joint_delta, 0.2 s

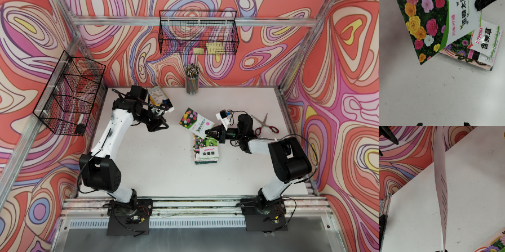R joints 17 95 38 36 -60 16, 316 -57 146, 20 96 -18, 79 -27 -56, 2. L joints -12 88 85 -66 34 49, 313 143 225, 18 -62 -77, -93 -37 8, 29. Camera -192 39 985, 54 -1 -84, -1 -100 0

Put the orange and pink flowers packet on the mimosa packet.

R527444404665628694498 L531450426568461444501
